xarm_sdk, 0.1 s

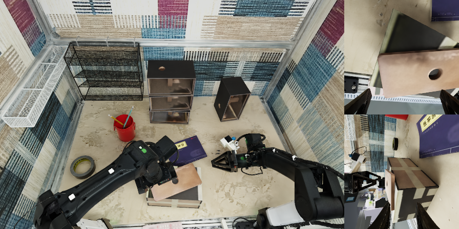R 240 -142 119, 8 95 -29, 11 -30 -95, 37. L 158 98 163, 5 -18 -98, 29 -94 18, 93. Camera -118 92 888, 64 -7 -77, -7 -100 3
right.set_servo_cartesian([240.3, -141.8, 118.9, -107.1, -7.1, -2.5])
right.set_gripper_position(335)
left.set_servo_cartesian([157.8, 97.6, 163.0, 169.4, 0.2, 17.2])
left.set_gripper_position(850)

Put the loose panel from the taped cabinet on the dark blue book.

right.set_servo_cartesian([225.3, -132.9, 122.0, -103.0, -3.9, 0.3])
right.set_gripper_position(329)
left.set_servo_cartesian([157.8, 97.6, 163.0, 169.5, 0.2, 17.1])
